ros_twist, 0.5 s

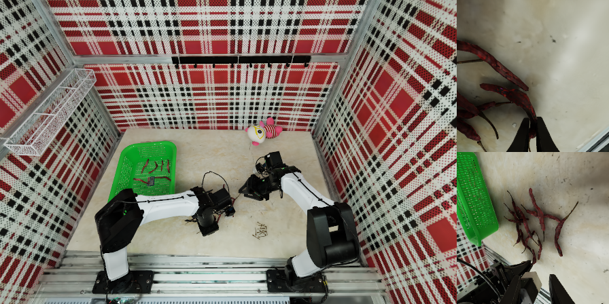R 292 -133 124, 12 69 -72, -14 -70 -70, 28. L 185 13 25, 1 -2 -100, -91 -41 0, 6. Camera -127 -70 878, 64 0 -77, 0 -100 0

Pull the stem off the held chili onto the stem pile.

right_twist: {linear: {x: 0.002, y: 0.036, z: 0.006}, angular: {x: 0.07, y: -0.05, z: 0.00}}
right_gripper: {position: 0.027}
left_twist: {linear: {x: 0.120, y: -0.002, z: 0.118}, angular: {x: -0.50, y: 0.41, z: 0.71}}
left_gripper: {position: 0.003}
